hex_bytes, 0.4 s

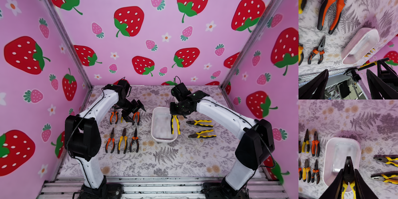R 146 638 433, -16 91 39, 99 16 5, 28. L -64 637 403, 55 84 -5, 72 -44 53, 87. Camera 797, 0 77 64, 100 1 0

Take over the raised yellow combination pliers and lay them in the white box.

78A7CA7B0AEA972792FFF7849E07426544DB4580E4
